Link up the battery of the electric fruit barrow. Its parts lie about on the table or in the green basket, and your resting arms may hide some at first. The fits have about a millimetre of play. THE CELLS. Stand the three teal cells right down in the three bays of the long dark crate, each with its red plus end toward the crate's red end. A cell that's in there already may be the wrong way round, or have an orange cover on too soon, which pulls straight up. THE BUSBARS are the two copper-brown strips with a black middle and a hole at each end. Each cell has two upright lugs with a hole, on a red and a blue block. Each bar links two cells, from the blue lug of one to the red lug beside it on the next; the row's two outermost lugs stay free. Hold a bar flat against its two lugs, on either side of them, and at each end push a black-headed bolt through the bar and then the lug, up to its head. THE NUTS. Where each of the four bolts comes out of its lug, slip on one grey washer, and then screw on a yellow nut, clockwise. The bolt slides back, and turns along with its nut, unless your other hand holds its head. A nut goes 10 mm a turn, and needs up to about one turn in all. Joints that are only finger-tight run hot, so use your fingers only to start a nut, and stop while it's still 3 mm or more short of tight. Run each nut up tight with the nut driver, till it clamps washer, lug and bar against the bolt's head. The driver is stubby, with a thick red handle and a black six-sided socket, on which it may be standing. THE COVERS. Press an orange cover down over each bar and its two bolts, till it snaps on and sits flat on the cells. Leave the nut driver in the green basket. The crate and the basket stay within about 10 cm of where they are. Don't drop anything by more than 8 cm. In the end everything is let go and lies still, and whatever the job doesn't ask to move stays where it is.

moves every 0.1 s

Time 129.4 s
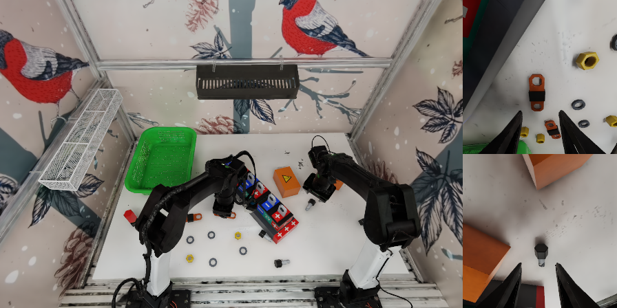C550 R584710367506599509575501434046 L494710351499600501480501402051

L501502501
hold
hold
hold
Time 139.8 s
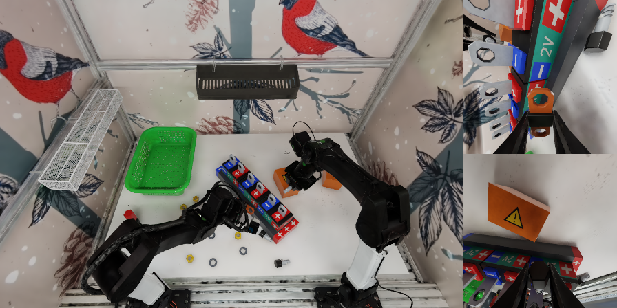C550 R557692368486598510563517424026 L514699352561556555470581450032

R486490495497504504490 L530431510535509475490
R492496495497503502490 L524438509528506479490
R494497496498502502490 L522443507526506481490
R494496498 L519445506525505482490
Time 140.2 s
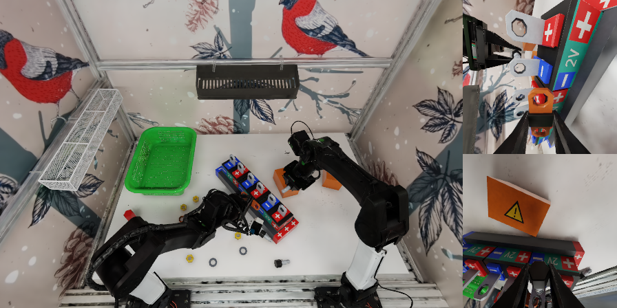C550 R556691367485598508561516423026 L519692354571536560478593469032

R494495499 L517449504524505482490
R494496499 L514454502520504485490
R495496499 L513453502519503485490
R497498499 L512452501518503485490
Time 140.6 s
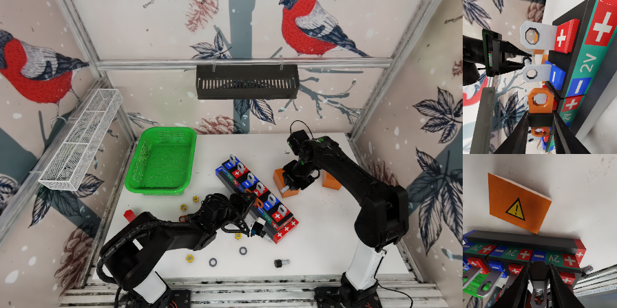C550 R555691367484598508560516422026 L522689355575524561484597481032

L511455501518503486490
L510458500518503486490
L510457500518502486490
L509459499516502487490
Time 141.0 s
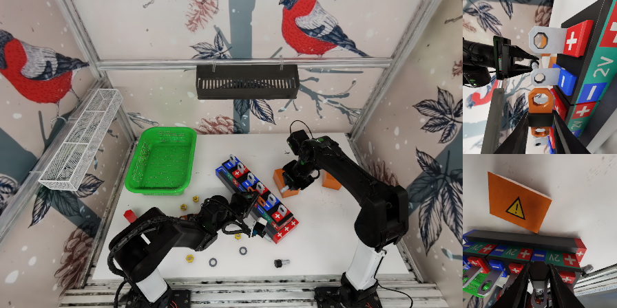C550 R554690367483598508560517422026 L524687355578515561489599490032

L506460499513501489490
L504462499511501490490
L503466499509500491490
L503468499509500491490
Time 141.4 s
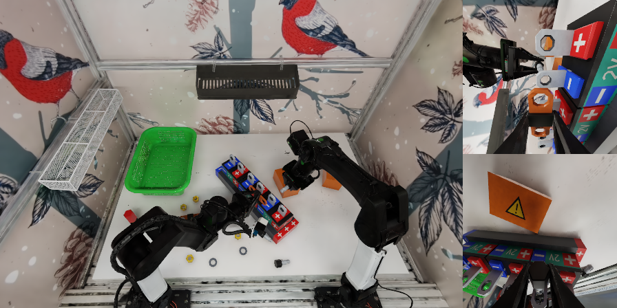C550 R554690367483598508560517422026 L525684355579511561491599494032

L502468499508500492490
L501472500507500493490
L500477501506500494490
L500480501505500495490
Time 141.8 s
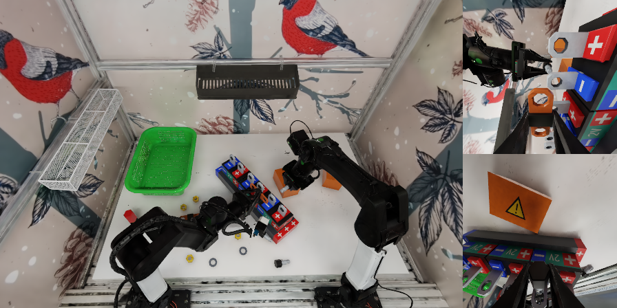C550 R554690367483598508560517422026 L526680355579505561495600498032

L500485501503500497490
L500491501
L500496501
hold
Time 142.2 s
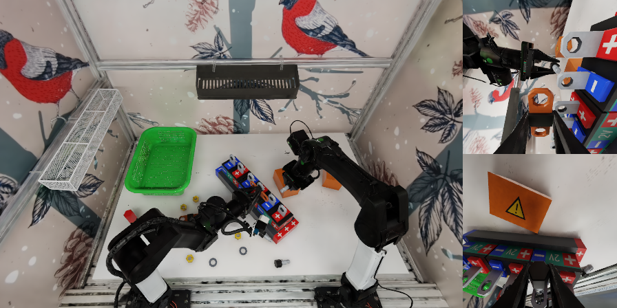C550 R554690367483598508560517422026 L526677354579501561498600501032

L501502501
L501502501
L501503501
L500504501
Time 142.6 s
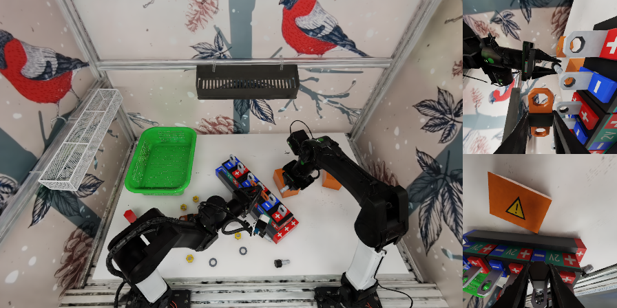C550 R554690367483598508560517422026 L526676355579500561498600502032

L500504500
L500505500
L500504500
L500503500
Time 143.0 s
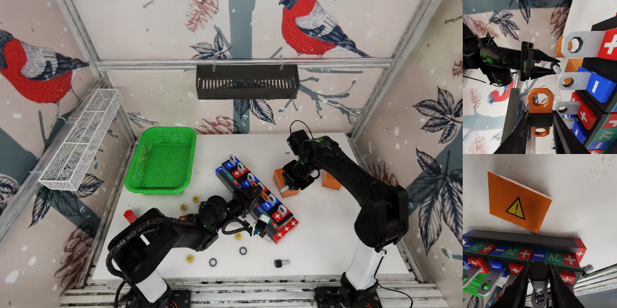C550 R554690367483598508560517422026 L526676355580501561498600501032

L500502500
hold
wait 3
L507500506499499499490
L514499511498498498490
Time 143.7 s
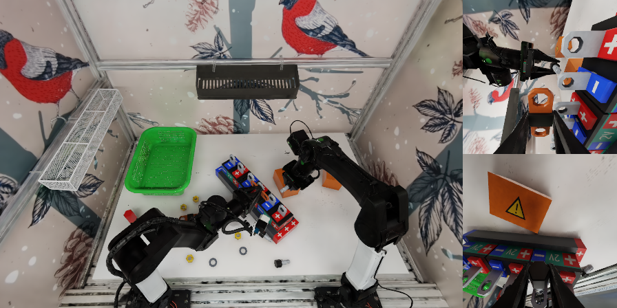C550 R554690367483598508560517422026 L527676355580501561498600501032

L521500516498498498490
L524504517497498499490
L521510516497498500490
L517514515497497500490
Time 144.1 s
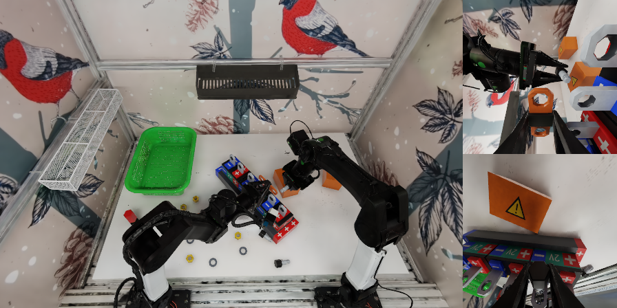C550 R554690367483598508560517422026 L534676360580500560499600501032

L509520510498497500490
L504522505498498500490
L500514502
L499510501
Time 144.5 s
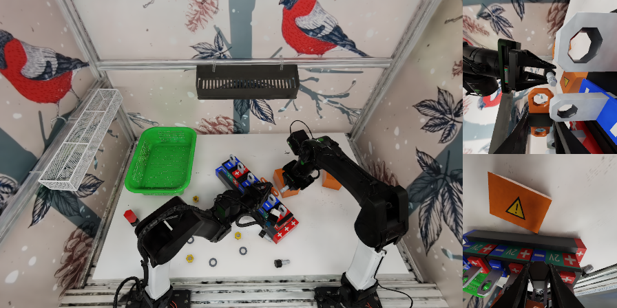C550 R554690367483598508560517422026 L536682362579503561497600498032

L498509500
L498512500
L498514499
L497513499
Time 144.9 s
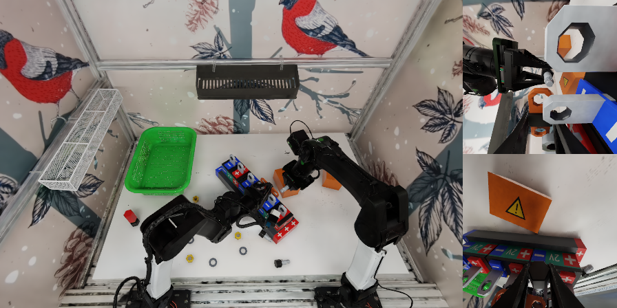C550 R554690367483598508560517422026 L536684363579502561498600500032

L495513498
L493514497
L493514496
L494511497
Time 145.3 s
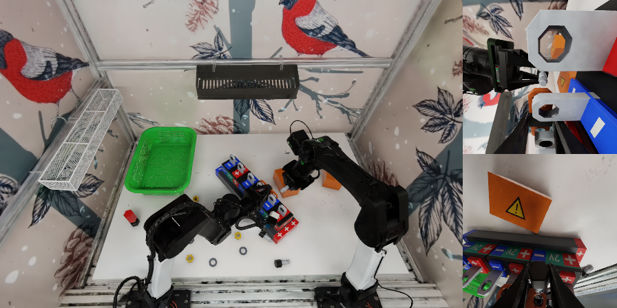C550 R554690367483598508560517422026 L536686362579501561498600500032

L496507497
L496506498
L497507498
L496508498
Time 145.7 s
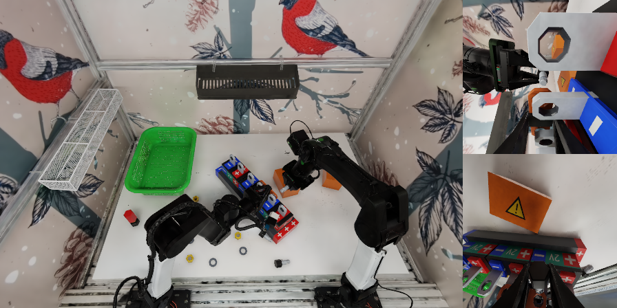C550 R554690367483598508560517422026 L535687362579501561499600500032

L497507498
L498504499
hold
hold
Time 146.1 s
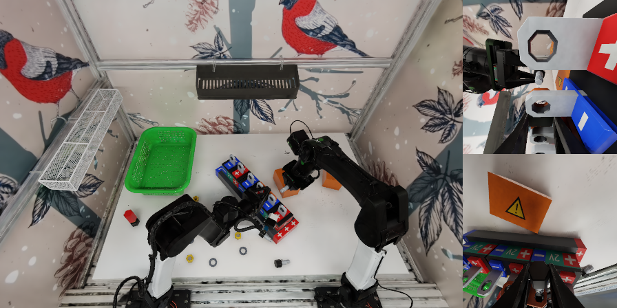C550 R554690367483598508560517422026 L535688361579501561499600499032

hold
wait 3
R496500498
R493500495501500499490
R492500494501500498490
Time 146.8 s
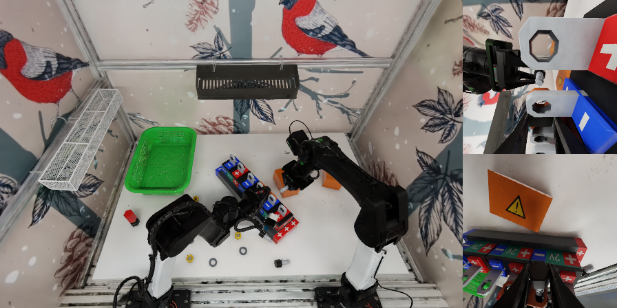C550 R554690367483598508560517422026 L535688361579501561500600499032

R491500493
R493501493
R495502493501502497490
R495503493501502497490
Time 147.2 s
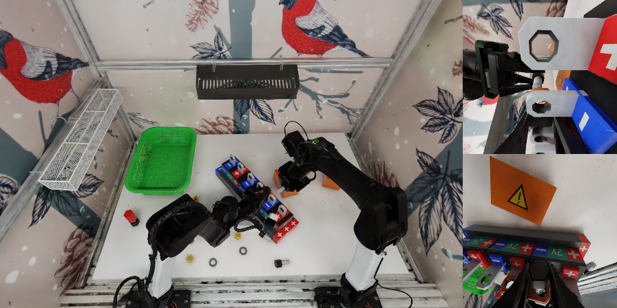C550 R550689365483598509561518423026 L535688361579501561500600499032

R498503494501502497490
R501505495
R504506496499501497490
R504506497
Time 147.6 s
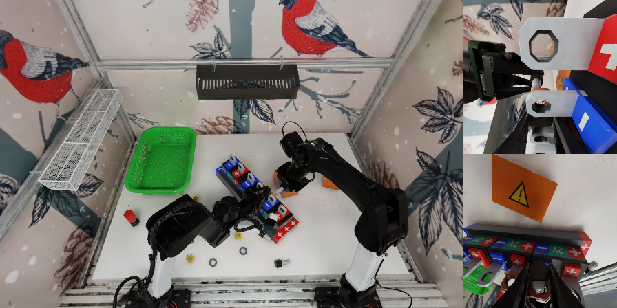C550 R549689364484598511560518422026 L535688361579501561500600499032

R503506497
R503506496
R503506496
R502504497
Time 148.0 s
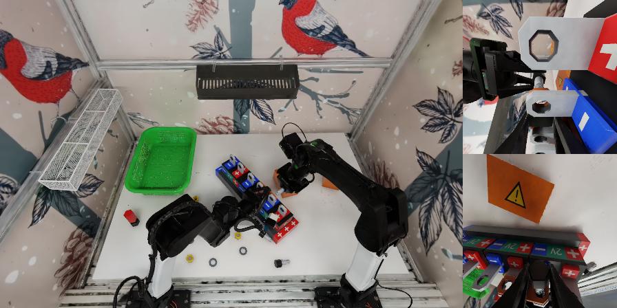C550 R550690364486598510561516422026 L535688361579501561500600499032

hold
hold
hold
R497500498
R495500496
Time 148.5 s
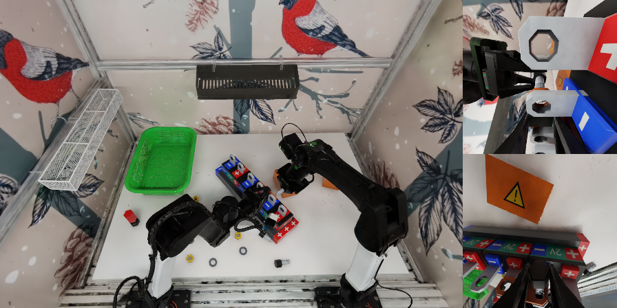C550 R549690363486599510561516422026 L535688361579501561500600499032

R494500495501500500490
R496500497
R499498499
R500497502
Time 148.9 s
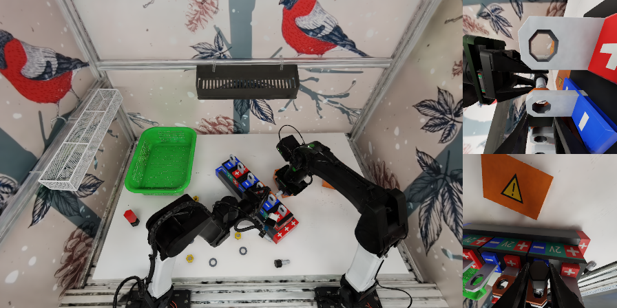C550 R548691362487599509561516422026 L535688361579501561499600499032

R500498502
R500499502
R500499502
hold
hold
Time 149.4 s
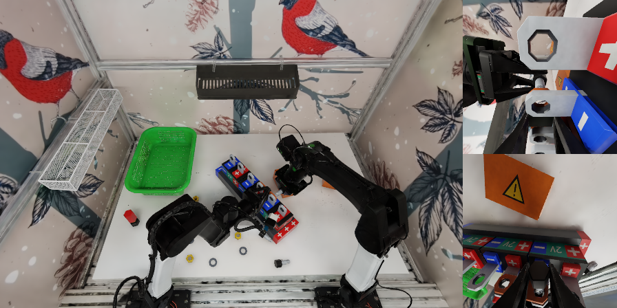C550 R548690362486598510561517422026 L535688361579501561499600499032

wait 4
R500499499
R499499498
R498499497
R497500497
R497502497
R496503497
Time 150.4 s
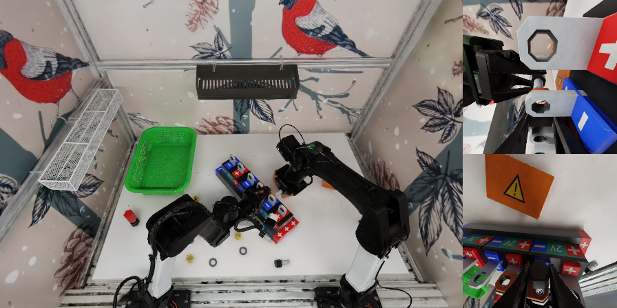C550 R548690362486598511560517422026 L535688361579501561499600499032

R497503497
R496501497
R496498498500501500490
R496495498
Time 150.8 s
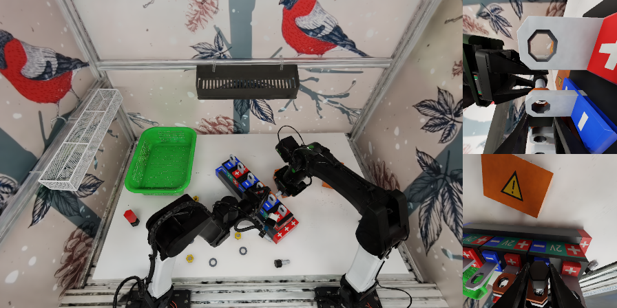C550 R547690361486599510560517422026 L535688361579501561499600499032

R496495498500503501490
R496495498499503501490
R496498498500498500490
R495501497501492499490
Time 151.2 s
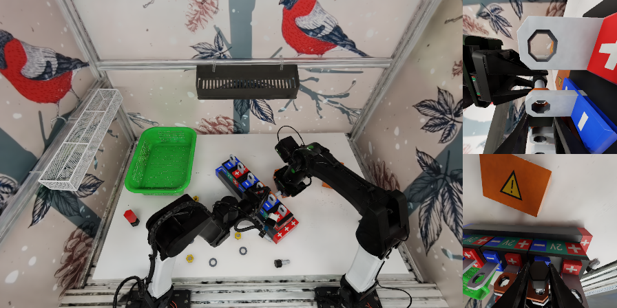C550 R547690361486598511559517421026 L535688361579501561499600499032

R495500496501494499490
R494500496500496500490
R494498496500501500490
R494497496499504501490
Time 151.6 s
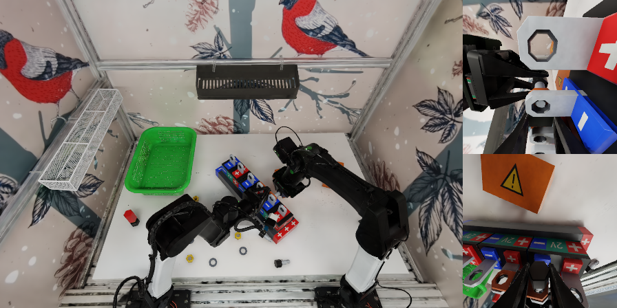C550 R545690360486598511560517422026 L535688361579501561499600499032

R493498495500500500490
R492499494500496500490
R491500494500493500490
R490499492500496501490
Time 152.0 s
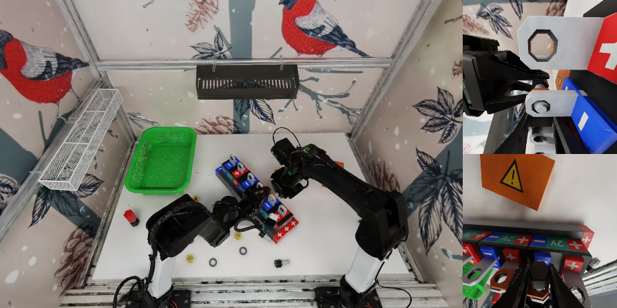C550 R544690359487599511560517422026 L535688361579501561499600499032

R490499492499499501490
R491499493499501501490
R491499493
R490499493
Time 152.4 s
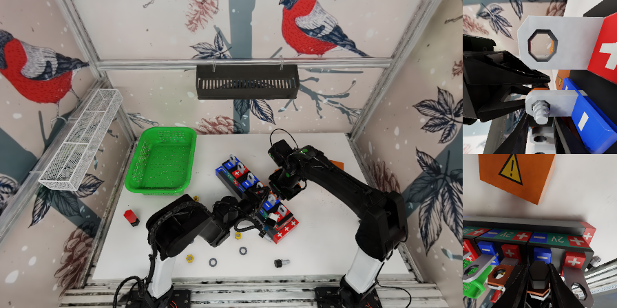C550 R542690358487599511561517422026 L535688361579501561499600499032

R491499493
R494499495
R495499496
R494499496
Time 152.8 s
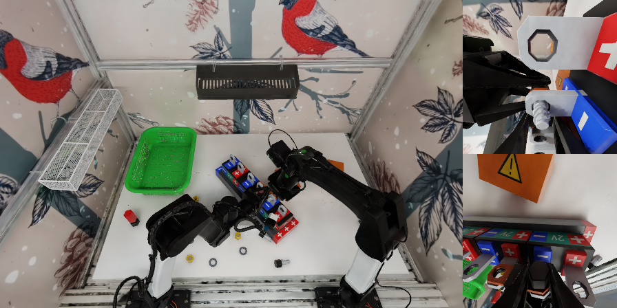C550 R542690357488599511560516422026 L535688361579501561499600499032

R494499496
R495499496
R495499496
R496499496
R496499497
R496499497
R496499497
R496499497
R496499497
R496499497
R496499497499501502490 L500499500500500500517
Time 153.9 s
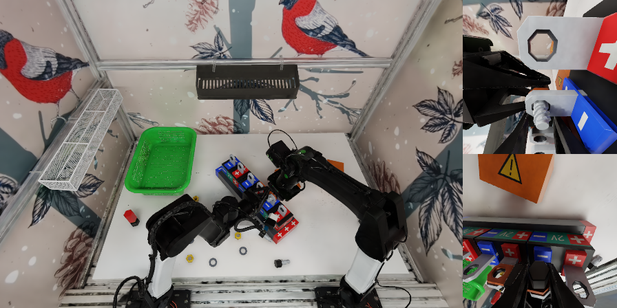C550 R541690357488599512560516422026 L535688361579501561499600499032

R495499496498503502490 L500499500500500500517
R494499496499498502490 L500499500500500500515
R495500497500494501490 L501506500
R495500497500495501490 L501506500
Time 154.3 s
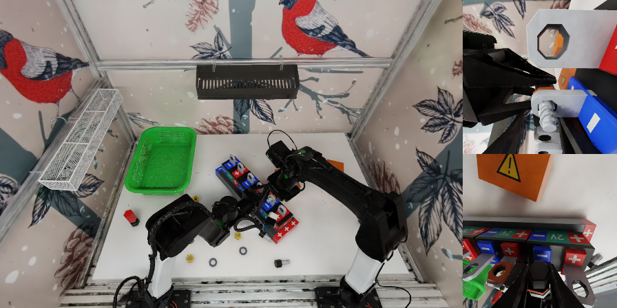C550 R541690357488599512559516421026 L534686362578499562501600501046

R495501497499498501490 L501506500
R495501497 L501506500
R495501497 L501506500
R495500497 L501506500
R495501497 L501506500
R495500497 L501506500
R495500497 L501506500
R495501497 L500506500
R495501497 L500506500
R495500497 L494506494
R495501497 L488506488
R496501497 L482506483
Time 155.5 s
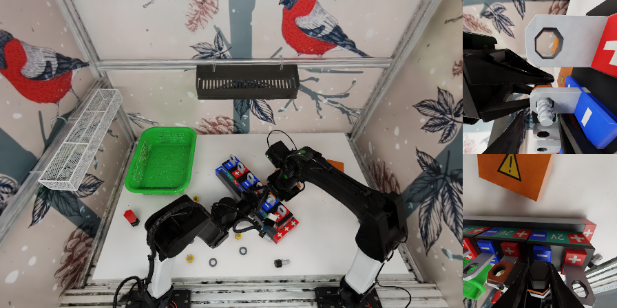C550 R541690357488599512560517421026 L533687360578500562501600500046

R496501498 L479504480
R496501498 L480501480
R496501498 L480498480
R496501498 L480495481500500500500
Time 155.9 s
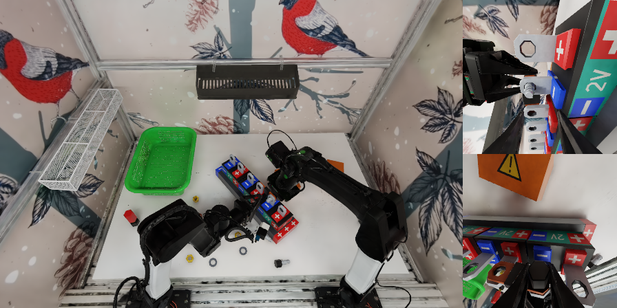C550 R541690357488599512560517421026 L526692353578506562496600496047

R496501498 L479489483499500500500
R496501498 L477492486494498505500
R496501498 L477493490490497508500
R496501498 L477499491485496512500
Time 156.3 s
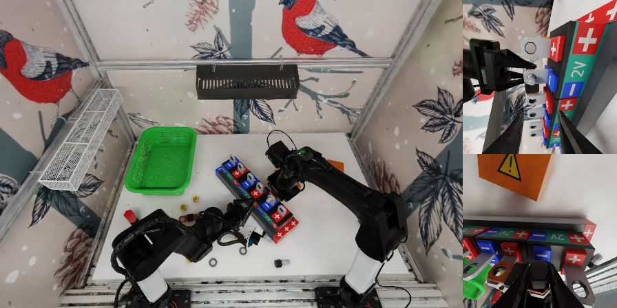C550 R541690357488599512560517421026 L520689349577514563490599490047

R496501498 L476512491481495515500
R496501498 L475524491477495518500
R496501498 L475527491476494519500
R496501498 L475522493477493518500
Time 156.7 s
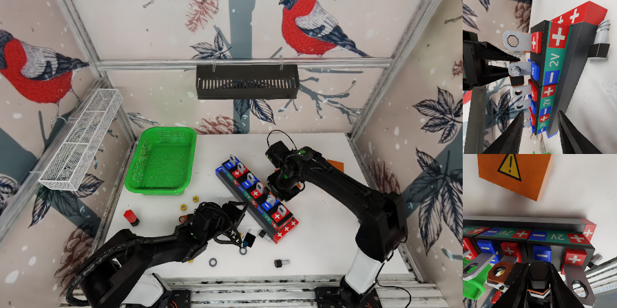C550 R541690357488599512560517421026 L513694345570539560474592470047

R496501498 L475517492478493517500
R496501498 L474516491478492517500
R496501498 L473515490478492517500
R496501498 L473514489479492517500
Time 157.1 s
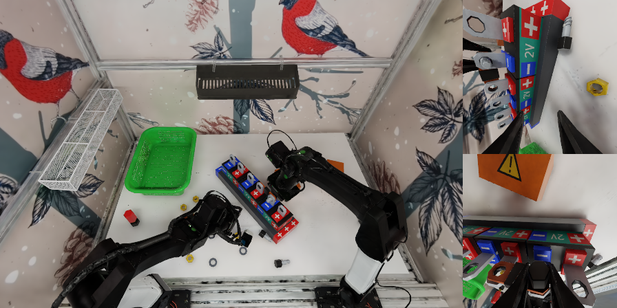C550 R541690357488599512560517421026 L506700343556564553460577450047

R496501498 L472512489479492517500
R496501498 L472511489480492517500
R496501498 L472511489480492516500
R496501498 L472514488479492517500
